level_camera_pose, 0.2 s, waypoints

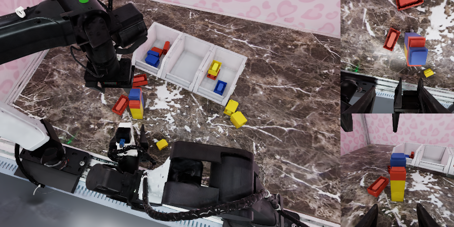R -105 634 256, 2 15 99, 100 -2 -1, 54. L -142 536 330, 0 100 -1, 100 0 -2, 61. Camera 714, 0 90 43, 100 -1 0
R474658314502515599600498499054 L465634332500600499600500498061

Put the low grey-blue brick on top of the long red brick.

R474657314502514599600500498055 L464634332500600499600500498062
